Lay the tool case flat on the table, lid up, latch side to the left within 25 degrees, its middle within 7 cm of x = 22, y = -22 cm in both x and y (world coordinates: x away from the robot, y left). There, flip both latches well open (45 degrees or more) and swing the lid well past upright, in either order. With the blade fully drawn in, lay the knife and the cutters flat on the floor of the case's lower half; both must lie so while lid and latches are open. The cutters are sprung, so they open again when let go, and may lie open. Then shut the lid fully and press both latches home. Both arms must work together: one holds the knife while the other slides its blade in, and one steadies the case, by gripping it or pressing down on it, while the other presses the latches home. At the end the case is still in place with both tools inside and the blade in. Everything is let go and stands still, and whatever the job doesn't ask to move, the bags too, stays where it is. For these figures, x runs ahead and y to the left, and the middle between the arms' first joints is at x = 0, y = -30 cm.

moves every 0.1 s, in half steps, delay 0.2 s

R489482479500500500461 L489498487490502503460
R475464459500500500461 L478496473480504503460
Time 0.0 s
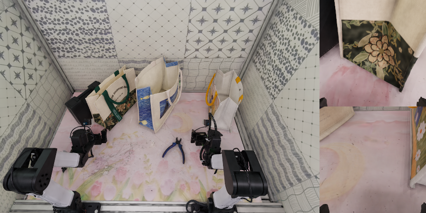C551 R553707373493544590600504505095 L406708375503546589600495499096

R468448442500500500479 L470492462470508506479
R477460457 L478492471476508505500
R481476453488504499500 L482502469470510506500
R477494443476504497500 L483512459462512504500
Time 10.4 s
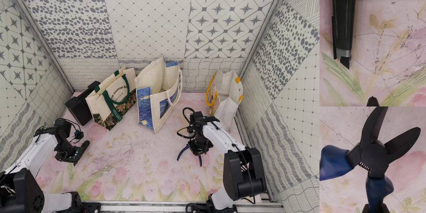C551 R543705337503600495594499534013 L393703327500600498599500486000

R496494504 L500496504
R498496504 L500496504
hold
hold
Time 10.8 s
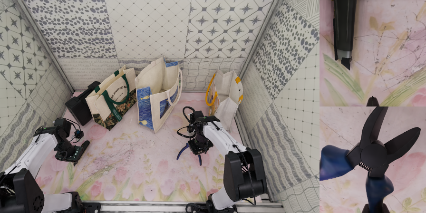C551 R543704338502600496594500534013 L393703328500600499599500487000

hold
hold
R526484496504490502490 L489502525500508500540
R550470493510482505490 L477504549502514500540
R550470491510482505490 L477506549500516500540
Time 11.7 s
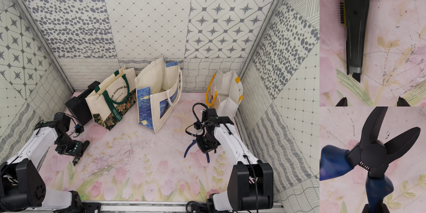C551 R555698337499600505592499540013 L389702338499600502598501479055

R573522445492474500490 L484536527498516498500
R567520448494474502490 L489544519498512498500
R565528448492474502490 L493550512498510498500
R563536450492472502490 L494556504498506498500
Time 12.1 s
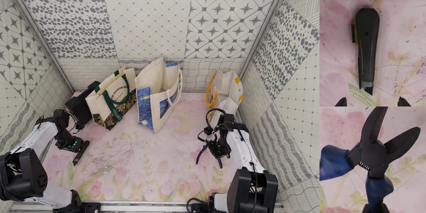C551 R567699331500600504590498544013 L387705343499600502596502474055

R549538457492474502490 L498554494496504496500
R528556472494478502490 L497560490494504496500
R509572483496482504490 L498564492494504496500
R499564490496488504490 L499554490494504496500
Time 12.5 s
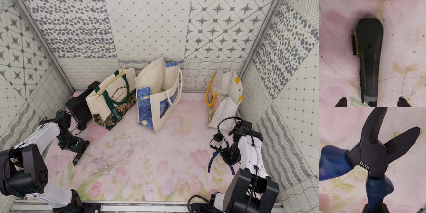C551 R578702325500600503586499551013 L387710344499600503596502472055

R498546492496492504490 L499556490494502496500
R498526498498496504490 L499558490
R496530496 L499552488496502496500
R491540491494498504490 L499540486494502496500
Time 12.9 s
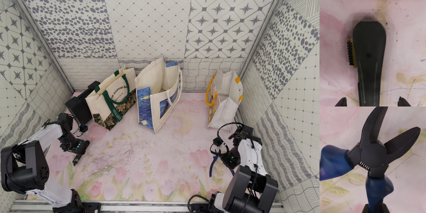C551 R578708325500600504583498555013 L387716345499600503596502472055

R489548487492498506490 L499526488
R489552485490500507490 L499522488496502496500
R489548487492500506490 L501522486494504496500
R491544489492500504490 L501522482492504496500
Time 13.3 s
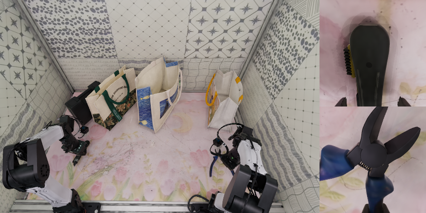C551 R579711325500600504583498555013 L386719345499600504596503472055

R491540489494500504490 L503518484492502496500
R489540489492500504490 L501512488
R489542487492500504490 L502504494
R489542487492500506490
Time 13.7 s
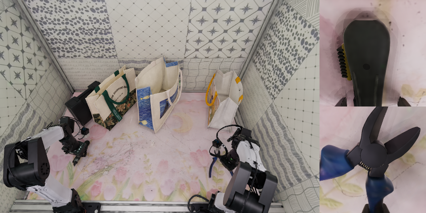C551 R579714325500600505583497555013 L386721344500600501596501471055

R489536485492500506490
R489530485492500506490
R489524485492500504490
R487524483492500506490
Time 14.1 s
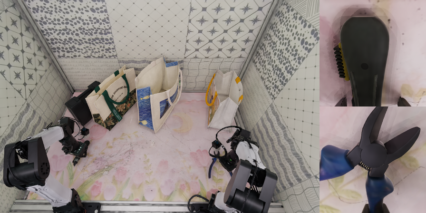C551 R579716325500600505583497555013 L387721343500600501596500471055

R487524481490500507490
R487524481490500507490
R487520483492500506490
R491512491
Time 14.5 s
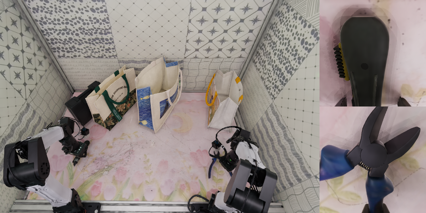C551 R578718324499600502583500555013 L387721343500600501596500471055

R496504498
hold
hold
hold
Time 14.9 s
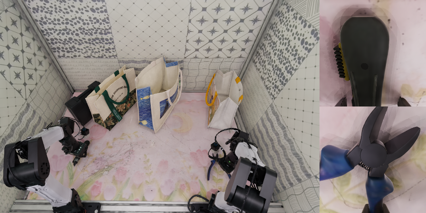C551 R577719323498600501583501555013 L387721343500600501596500471055

hold
R500504496498498498490 L498502494
R500506494496498496490 L493504490
R498510492496498496490 L491506489498498500500
R499512488494498494490 L487504491
R501510490496498494490 L490502495
R504506494496500494490 L490502495
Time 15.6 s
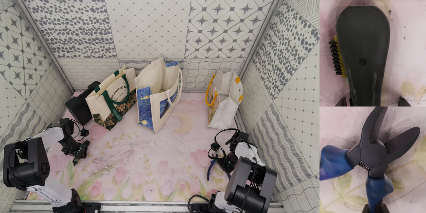C551 R577720323497600501583502556013 L386722342501600500596499472055

R506502496496500494490 L492502494
R508502496498500494490 L494502494
R508500496498500494490 L494502494
R508500496498500494490 L494502494
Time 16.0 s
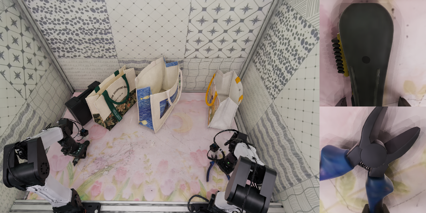C551 R576721322497600500583502556013 L386722342501600500596499472055

R506500496 L494504496
R504500498 L494502496
L496502498
L498502498498500502460
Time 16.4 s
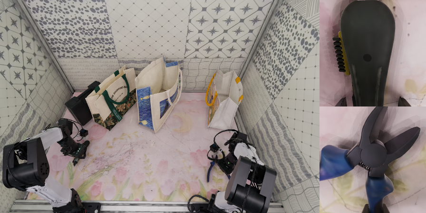C551 R577721322499600499582501557013 L385722342501600500596499472055

L498502498498500502460
L502502498498500500463
L502500500498500500475
L502500500498500500475
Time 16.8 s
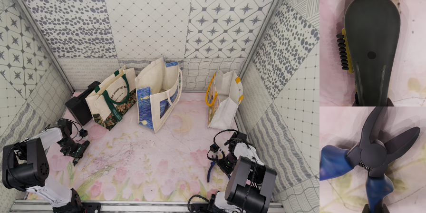C551 R577721322500600499583501556013 L385722341500600500596500472026

L502500500498500500475
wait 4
L500452500
L500404498
L525374490502492500490
L549358487508484502490
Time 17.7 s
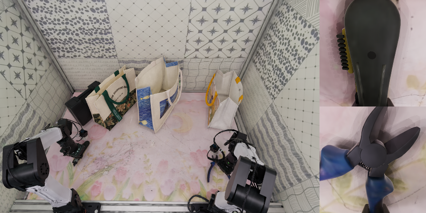C551 R577721322500600499583501556013 L385717340501600496596498472026

L576398471506478502490
L586440461502472500490
L586474459502468500490
L562486468504470500490
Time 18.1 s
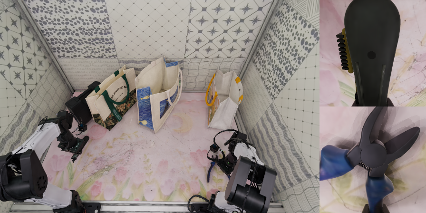C551 R577721322500600499583501556013 L395703338500600498597500476026

L560488472506468500490
L565488478510466499490
L577488475510464499490
L563488482510470499490
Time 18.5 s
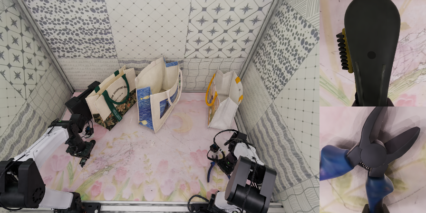C551 R577721322500600499583501556013 L406704331499600495599500486026

L561488484510466497490
L567490480510464497490
L579490475512464497490
L565488482512468497490
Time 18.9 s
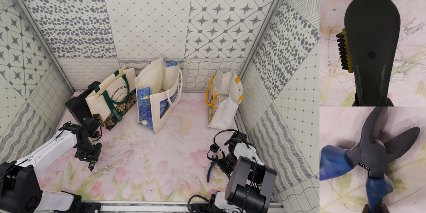C551 R577721322500600499583501556013 L417704327498600494600502497026

L563488484512464495490
L569490482512462495490
L583492477510462495490
L569492486510468493490
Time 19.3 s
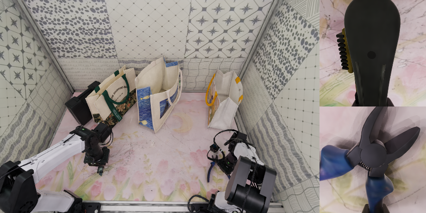C551 R577721322500600499583501556013 L427704322497600495600503507026

L570492490510466493490
L577492489509464491490
L593490486511464491490
L582486495511468489490
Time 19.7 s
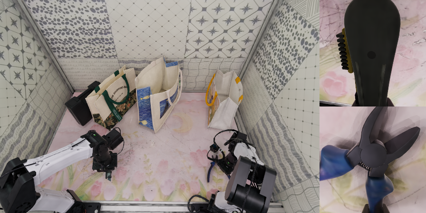C551 R577721322500600499583501556013 L437705316495600494598506518026

L584488497511466489490
L588494493509464489490
L593498486509466489490
L578518491509472487490
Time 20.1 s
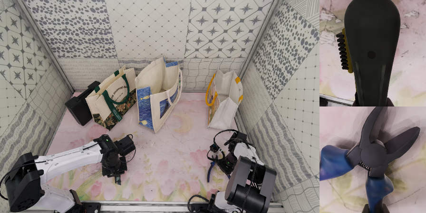C551 R577721322500600499583501556013 L448706312495600496595506529026

L556532501509476487490
L541534508507482488490
L526524506505488490490
L522506507505492490490
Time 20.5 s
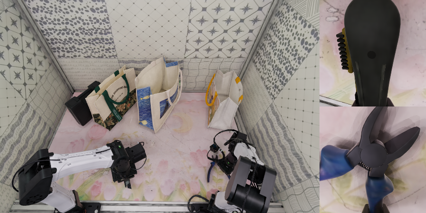C551 R577721322500600499583501556013 L456712309495600497592506538026

L520504507505494488490
L518510505505496490490
L514518503504498492490
L514520503504498492490
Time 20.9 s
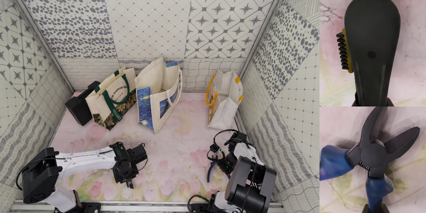C551 R577721322500600499583501556013 L457715310497600498591504541026

L516520505504498492490
L516516505504498492490
L516512505504498492490
L516510505504498492490
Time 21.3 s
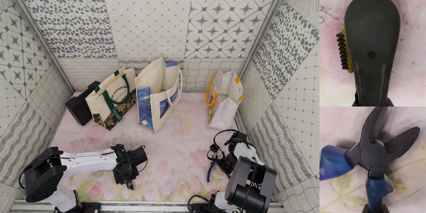C551 R577721322500600499583501556013 L456719310496600497591505541026

L514510505504498492490
L514512505504498492490
L514506503504498492490
L514500505504500492490
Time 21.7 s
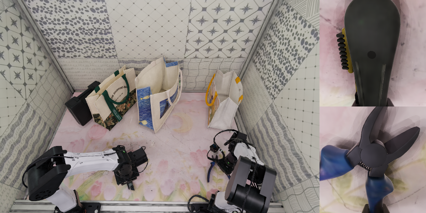C551 R577721322500600499583501556013 L457721310496600498591504541026

L514498505504500492490
L514498505504500492490
L514498505504500492490
L514498505504500492490
L514498505504500492490
L512498503504500492490
L512496503504500494490
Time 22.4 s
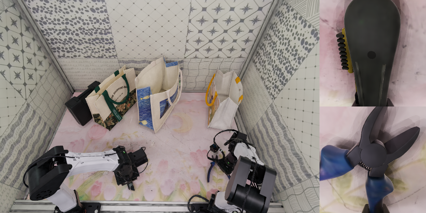C551 R577721322500600499583501556013 L457722310497600498591504541026

L508496502
L506496500
L500496498
L500496498
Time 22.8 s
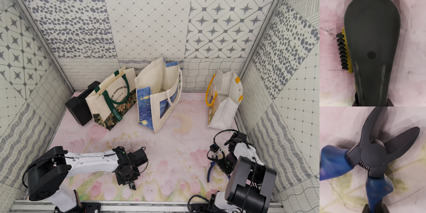C551 R577721322500600499583501556013 L458722310500600500591500541026

L500496498
L498496498
L496496498
L496496498
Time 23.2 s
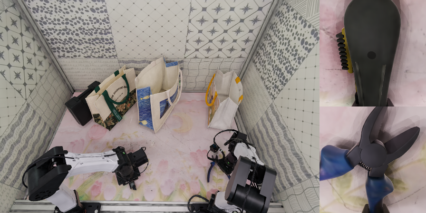C551 R577721322500600499583501556013 L459722310500600500591500541026

R500500500500500500540 L496496498498498500521
R500500500500500500540 L496496498498498500521
R500500500500500500534 L496496498498500500519
R500500498500500498506 L496498500
R500500498 L496500500
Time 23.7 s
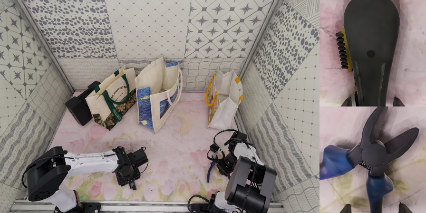C551 R577721322499600499583501556053 L459721310501600500591499541045

hold
hold
hold
hold
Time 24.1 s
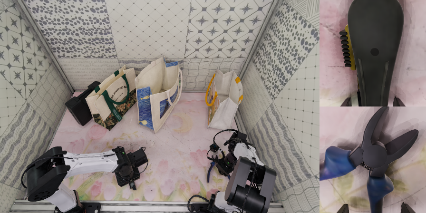C551 R577721322499600499582501557055 L459721310500600499591500541045

hold
R502450500 L500454502
R502402500 L500406504
R478392499 L485392517506506500500
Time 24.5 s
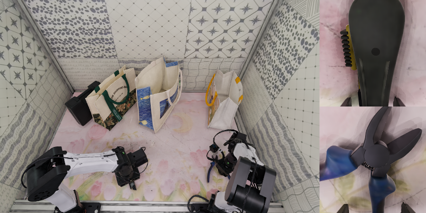C551 R577720322499600499583501556055 L458721310500600498591501541045

R451410493498502500500 L462402526510510499500
R424444475488504505500 L434432528510514507500
R416470467484508505500 L420456539513518511500
R416478477490512503500 L423464551519524509500
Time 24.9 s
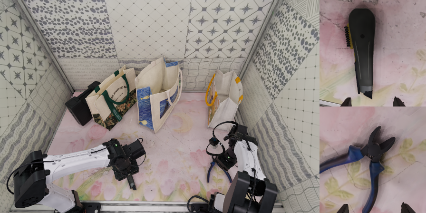C551 R569705323500600502581499559055 L455703314505600503592495539045

R417482483496516500500 L425468559522528507500
R439488488498516500500 L441478546518524507500
R441494486496518498500 L441484544518526507500
R435496486496518498500 L435488546519528509500
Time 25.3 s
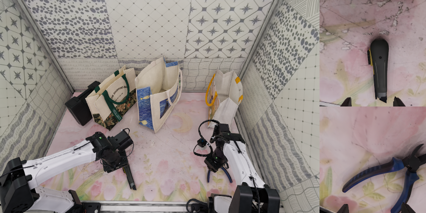C551 R556703321500600501580500560055 L447697321506599511594491532045

R421496487496516498500 L427484555520528507500
R439496490498516498500 L443486546518526505500
R442496494498518498500 L447486547520528505500
R434494496498518498500 L447486551520528505500
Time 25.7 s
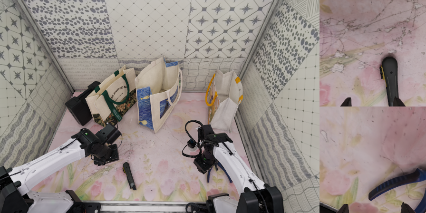C551 R544703319500600499581501559055 L437694328506598517597490524045

R420494497500516498500 L438480560524528505500
R436492504502516500500 L455482551520526503500
R434490508502518500500 L459480551522530501500
R427490510504518500500 L457478557522532499500
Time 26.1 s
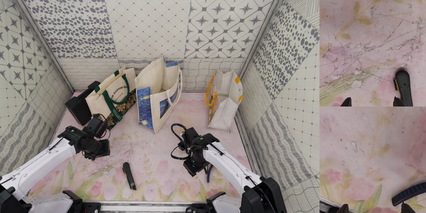C551 R533703316501600498582501557055 L426691334505597524598491515045

R410490509504514500500 L448472567526530496500
R428490510504514502500 L463474558524528497500
R428490510504516502500 L470466562526532496500
R421490511504516502500 L466460570530532496500
